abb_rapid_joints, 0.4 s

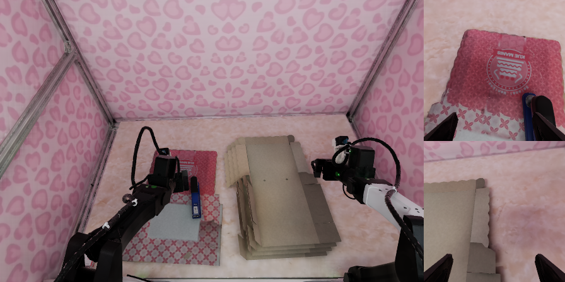R joints -8 82 43 -1 -12 1, 398 -324 118, 76 10 -64, 1 -99 -14, 89. L joints -16 81 47 -15 -13 -14, 372 239 115, 67 4 -74, 7 -100 1, 83. Camera -100 65 897, 63 2 -78, -3 -100 -5
T_ROB_R: MoveAbsJ [-8.0,82.1,42.9,-0.9,-11.6,1.0], vmax, fine, tool0;
T_ROB_R: g_MoveTo 89.0;
T_ROB_L: MoveAbsJ [-16.1,80.8,47.3,-14.8,-12.7,-14.3], vmax, fine, tool0;
T_ROB_L: g_MoveTo 82.6;

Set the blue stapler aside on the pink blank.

T_ROB_R: MoveAbsJ [-11.2,92.8,65.0,-34.6,-21.2,-2.8], vmax, fine, tool0;
T_ROB_L: MoveAbsJ [-22.2,95.0,72.0,-50.1,-8.7,-24.9], vmax, fine, tool0;
T_ROB_L: g_MoveTo 77.8;
